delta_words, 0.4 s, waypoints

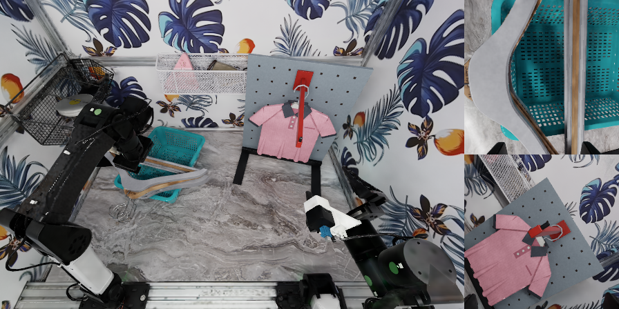R 201 375 220, -25 -2 97, 54 -83 12, 93. L -294 527 397, -17 95 28, 30 -22 93, 53. Camera 798, 0 78 63, 100 0 0

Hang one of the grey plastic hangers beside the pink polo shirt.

R tipaway 0 L right 23 down 65 away 70 tipnear 1 ccw 1 tipleft 1 close 1
